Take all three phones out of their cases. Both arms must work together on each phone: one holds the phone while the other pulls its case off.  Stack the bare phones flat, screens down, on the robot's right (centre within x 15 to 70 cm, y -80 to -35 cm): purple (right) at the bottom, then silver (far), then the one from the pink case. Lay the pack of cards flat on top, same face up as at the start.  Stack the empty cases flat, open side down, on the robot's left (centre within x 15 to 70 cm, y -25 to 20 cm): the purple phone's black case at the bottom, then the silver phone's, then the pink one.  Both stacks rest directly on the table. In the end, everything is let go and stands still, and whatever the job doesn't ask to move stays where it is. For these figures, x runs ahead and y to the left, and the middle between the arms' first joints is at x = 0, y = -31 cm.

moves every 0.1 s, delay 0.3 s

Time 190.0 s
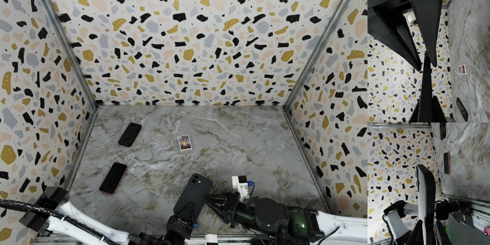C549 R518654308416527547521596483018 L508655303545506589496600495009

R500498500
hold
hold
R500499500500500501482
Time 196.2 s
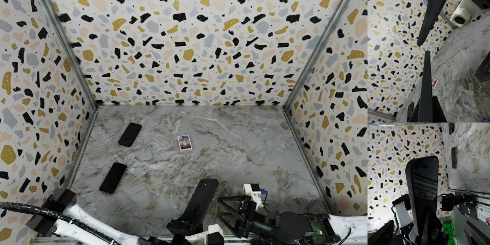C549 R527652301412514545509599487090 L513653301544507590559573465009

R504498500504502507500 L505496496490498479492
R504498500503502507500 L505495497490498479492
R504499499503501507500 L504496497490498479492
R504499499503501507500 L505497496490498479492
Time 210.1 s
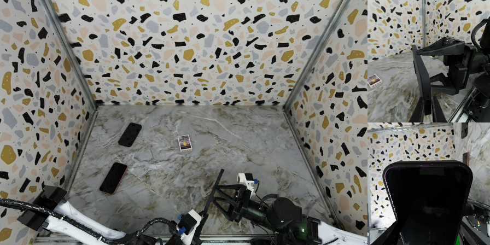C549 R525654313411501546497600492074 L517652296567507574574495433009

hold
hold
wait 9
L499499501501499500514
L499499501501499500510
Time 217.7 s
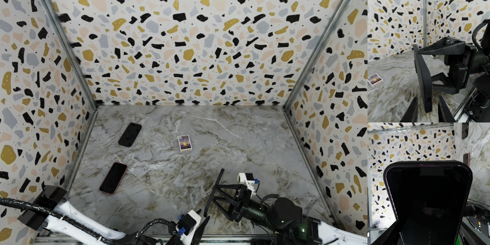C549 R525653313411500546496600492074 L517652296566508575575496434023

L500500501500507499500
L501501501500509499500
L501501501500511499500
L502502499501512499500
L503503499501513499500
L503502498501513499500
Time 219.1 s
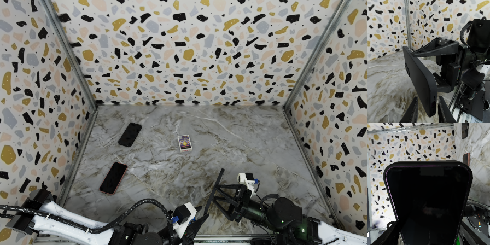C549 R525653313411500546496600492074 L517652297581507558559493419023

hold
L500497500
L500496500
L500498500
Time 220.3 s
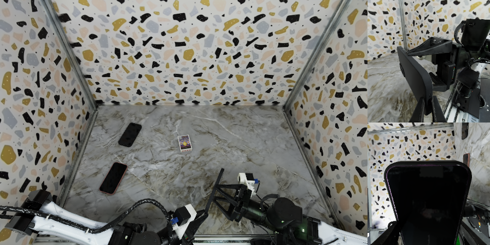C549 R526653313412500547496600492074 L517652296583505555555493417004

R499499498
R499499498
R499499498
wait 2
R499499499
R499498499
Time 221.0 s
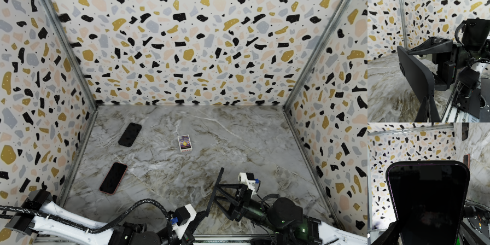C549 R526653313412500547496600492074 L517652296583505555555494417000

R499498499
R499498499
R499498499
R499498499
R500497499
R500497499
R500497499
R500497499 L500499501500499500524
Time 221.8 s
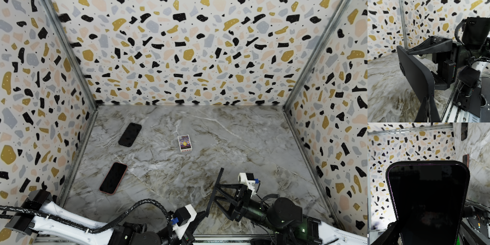C549 R526653313412501547497600492074 L517653296583506555555494417000

R500497499 L500498501500500499524
R500498499 L501498499500500499517
L502498497
R501500502 L501498498
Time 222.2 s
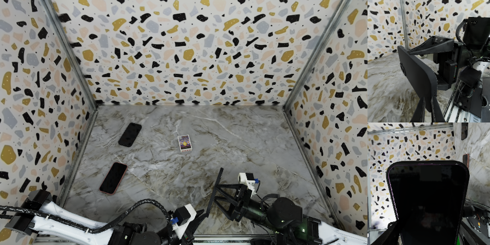C549 R525653313411501546497600492074 L517653297583506556556495417015

R501500502 L501497499
R501500503 L501497499
R501500502 L501497499
R501500502 L500496499
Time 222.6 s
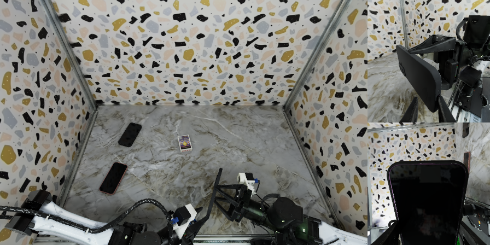C549 R525653312411500545497600492074 L517653297583506555556495417023

R501501502 L500497499
R501501502 L500497500
R501502502 L499498500
R501503502
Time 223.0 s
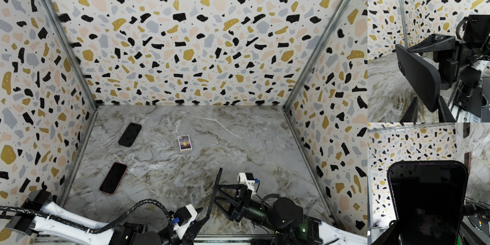C549 R525652312411500545496600493074 L517653296583506555556495417023

R501503501
R501503501
R500503501
R500504501
R500503501
R500503501
R500503501 L501500501
R500503501 L502500502
R500503501 L503500503
R500503501 L504501503
R500503501 L504501502
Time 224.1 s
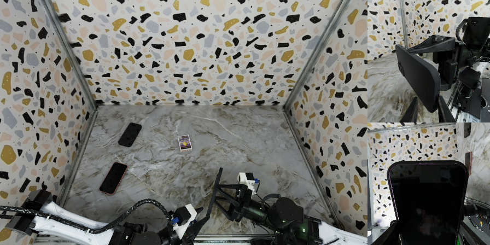C549 R525652312411499545495600493074 L517652296583505555556494417023

R500503501 L504501502
R500503500 L503501501
R500503499 L503501501
R499503499 L503501501
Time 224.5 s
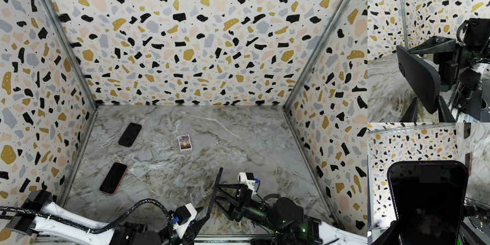C549 R525652313411499546495600493074 L518652297583505556556493417023

R500502499 L503501501
R500503499 L502501501
R500502499
R500502499
R499502499
R499502499
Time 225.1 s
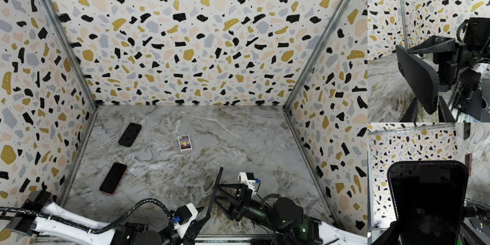C549 R526652313412499547495600493074 L518652297583505556556493417023

R499502499
R499502499
R499502499 L500500501500500501476
L500500501500500501476
R499502498 L498501504500498501492
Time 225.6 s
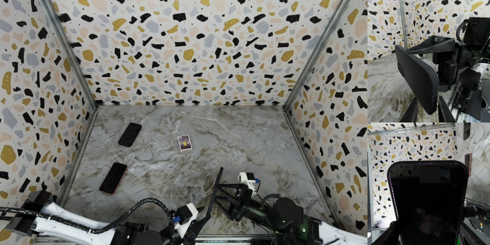C549 R526652313412499547495600493074 L518652297583505555556493417023

R498501495 L498501502
R498501495 L498501502
R498501496 L499501502
R498501496 L499501502
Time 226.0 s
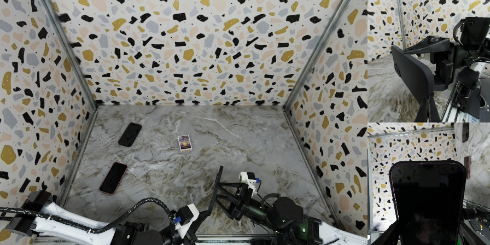C549 R526652314413500549495600492074 L519652296584506554554494416000

R498500496 L499501502
R498500496 L499501502
R498500496 L499500501
R498500496
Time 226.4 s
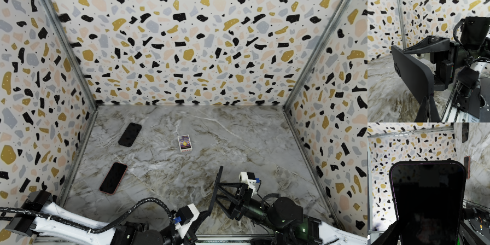C549 R526653314413500549496600492074 L519652296584506554554494416000

R498499496 L499500501
R498499496 L499499501
R498499496 L499499501
R498499497 L499499502
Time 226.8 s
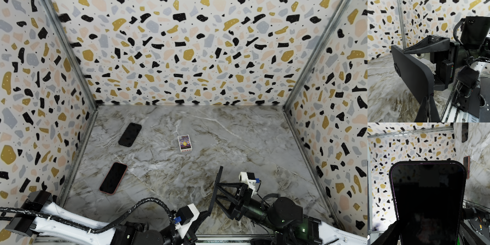C549 R526653314413500549496600492074 L519653296584506554554494416000

R498499497 L499499502
R498499497 L499499502
R499499497 L499499502
R499499497 L499499502
R499499497 L499499502
R499499497 L499499502
R499499497 L499499500500499499524
R499499497 L499499499500499499524
R499499498 L500499496500500499516
L504500491
L504500492
L504500493
R500501502 L504500494
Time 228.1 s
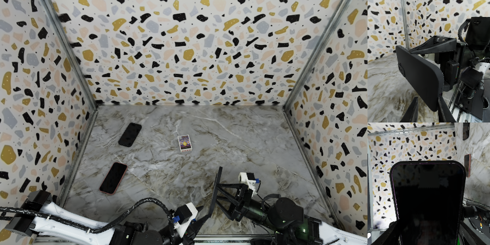C549 R526652313412499547495600492074 L518652297582506556557494418023

R500500502 L504500494
R500500503 L503499495
R501500503 L503498495
R501500503 L503497495
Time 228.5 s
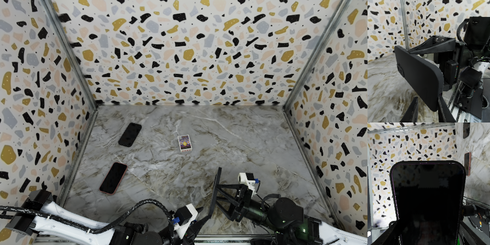C549 R526652313411500546496600492074 L518652297582506556557495418023

R501500503 L503497496
R501500503 L503497496
R501500503 L503497496
R501500503 L502497497
R501501503 L502497497
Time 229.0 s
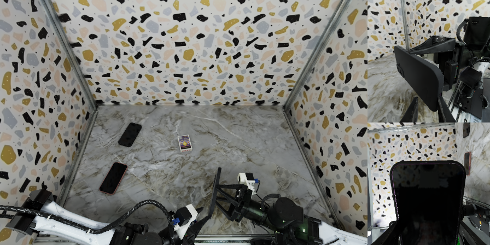C549 R525652312411499545496600492074 L517652296582506556557494418023

R501501503 L502498497
R501501503 L502498497
R501501503 L502498497
R501502503 L502499497
R501502503 L502499497
R501502503 L502498497
R501502503 L501499497
R501502503 L501499497
R501502503 L501499498
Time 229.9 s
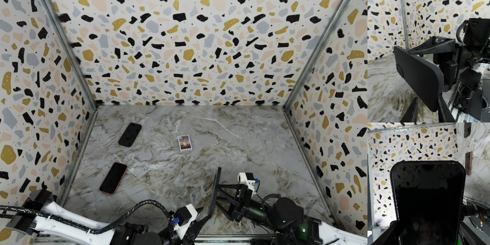C549 R525652312411499545495600493074 L518652296582505556557494418023

R503500504
R504499505500504501490
R504499505500504501490
R504499505500504501490
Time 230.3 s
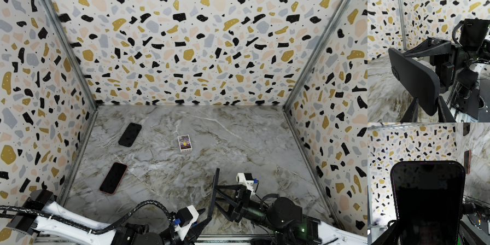C549 R525653312410500544496600492074 L519652295584505554555493417023

R503500505499504500490
R503500504499503500490
R502501504
R502500504 L499502501
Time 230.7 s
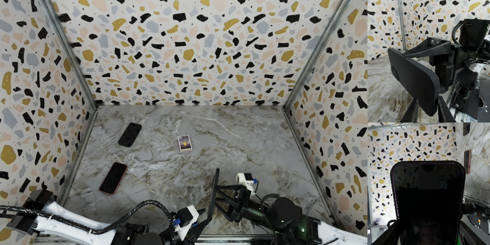C549 R525653312410500544496600493074 L519652295584505554554493416023

R502499503 L500502501
R501499502 L500503500
L500502500
hold
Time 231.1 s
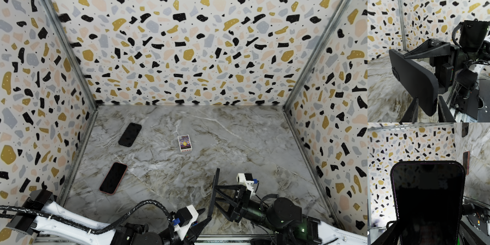C549 R525653312411501545497600492074 L519652295584505554555493416023

hold
hold
hold
L501500500500497501500
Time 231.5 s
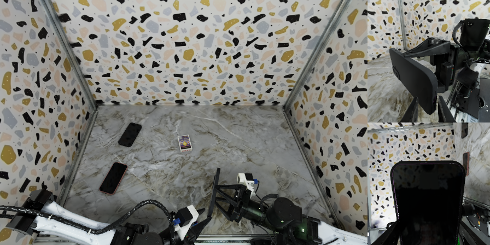C549 R525653313411501546497600492074 L518652295584506554555494417023

L502499501500494502500
L503499501500491503500
L502499501499491503500
L501500501499490503500
L500501502499489504500
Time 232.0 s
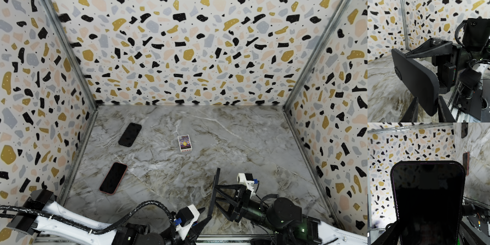C549 R525653313411501546497600492074 L519652296582506557558495418023

L500502502500489504500
L500503503500489504500
L499503503500489504500
L499503503500489504500
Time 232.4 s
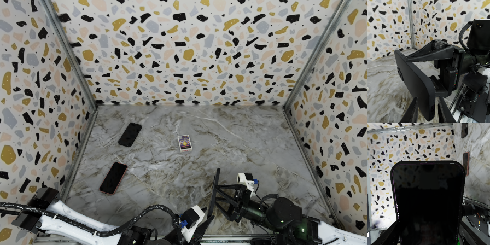C549 R525653313411501546497600492074 L520650296576509564565496424023

L498503502500492503500
L497505502500494503500
L497506501501497503500
L498505500501498502500
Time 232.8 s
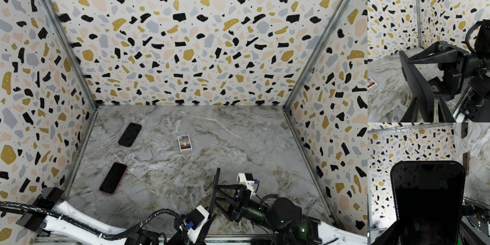C549 R525653313411501546497600492074 L521650297570511571572497430023

L499505499
L499504498
L499504499
L500503500
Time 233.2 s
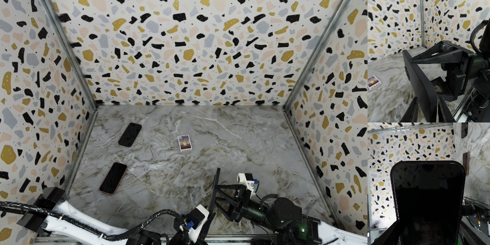C549 R525653313411501546497600492074 L521650297567512573574498433023

L500502500
hold
hold
hold
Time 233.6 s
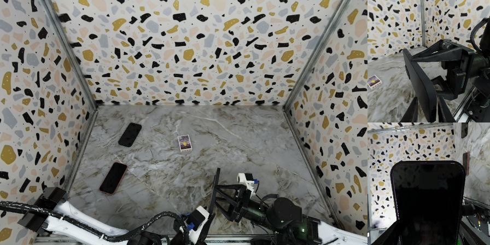C549 R525653313411501546497600492074 L520651297567512574574499433023

hold
L500501499
L500501498
L501500497
L501501496
L501500498
L500498499
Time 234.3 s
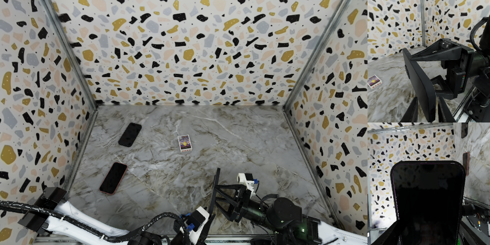C549 R525653313411501546497600492074 L521651296567512574574499433023

L500497500
L500497500
L500497500
L500496500
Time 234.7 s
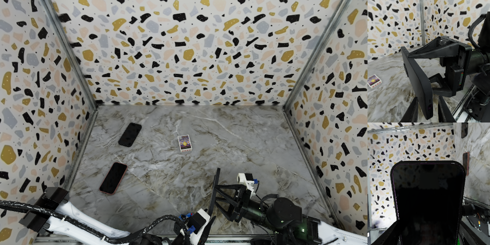C549 R525653313411501546497600492074 L521652296567512574574500433023

L500497500
L500497500
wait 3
L500499500500500500477
L500499500500500500477
L500500500500500500488
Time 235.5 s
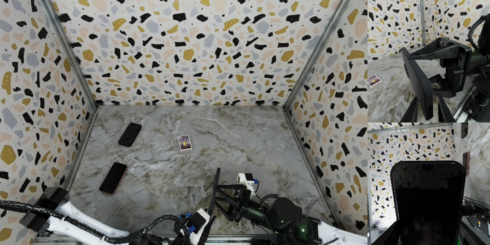C549 R525653313411501546497600492074 L521651296566512574574499433023

L500500500500500501488
L500500500500500501489
hold
hold
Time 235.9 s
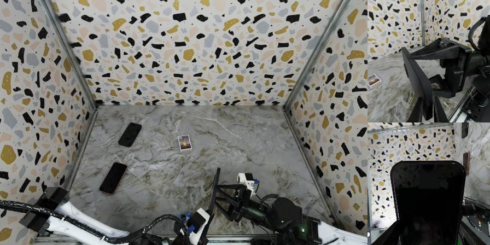C549 R525653313411501546496600492074 L521651296566512574574498433012

hold
hold
R500501500500500500508
hold
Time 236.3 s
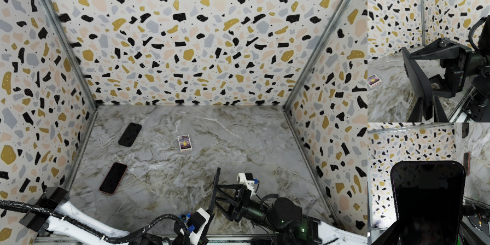C549 R525653313411500546496600492074 L521651296566512574575498433012

hold
hold
hold
hold
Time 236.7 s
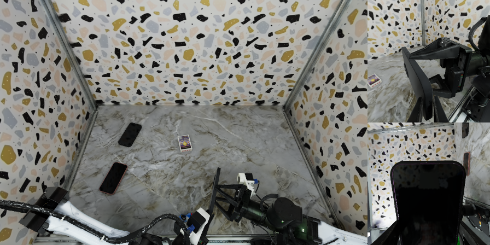C549 R525653313411500546496600492074 L521651296566512574575498433011

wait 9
R500501500500500500490
hold
hold
hold
hold
hold
hold
hold
hold
L500501500501500501508
hold
hold
hold
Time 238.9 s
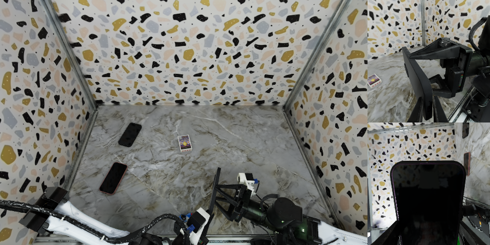C549 R525653313411500546496600492074 L521651296566512574575498433011

hold
hold
hold
hold
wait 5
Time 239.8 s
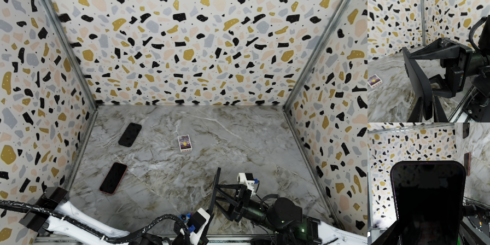C549 R525653313411500546496600492074 L521651296566512574575499433012

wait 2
L500501500500500499514
L500501500500500499507
hold
L500498500497500496500
L500497500497500496500
L500497500497500496500
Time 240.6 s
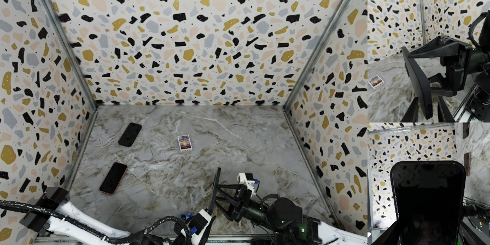C549 R525653313411500546496600492074 L521651296566512574574503433021

L500497500497500496500
L500497500498500497500
L500497500498500497500
L500497500
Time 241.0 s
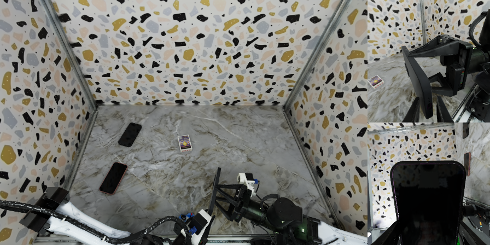C549 R525653313411500546496600492074 L521652296566513574575502433019

L499497500
L499497500
L499498500
hold
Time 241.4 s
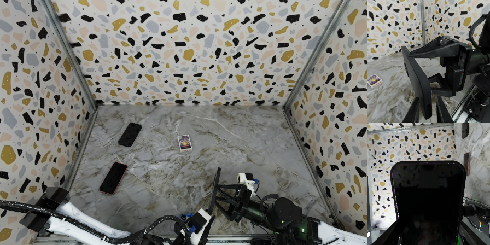C549 R525653313411500546496600492074 L521651296566512574575500433019

hold
hold
R500500500500500500505
hold
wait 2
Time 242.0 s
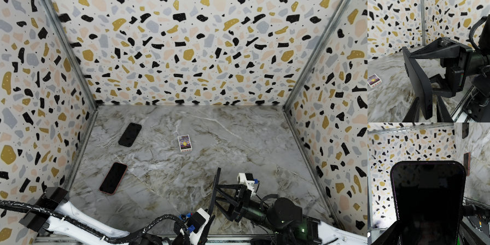C549 R525653313411500546496600492074 L521651296566512574575499433019

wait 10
R500500500500500500507
hold
hold
hold
hold
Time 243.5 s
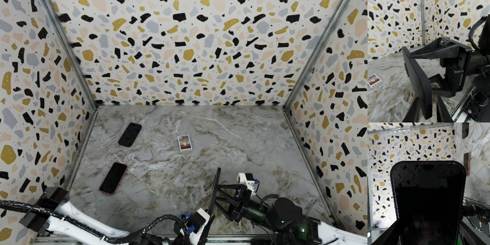C549 R525653313411500546496600492074 L521651296566512574575499433019

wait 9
R500500501500500500490
hold
hold
hold
hold
hold
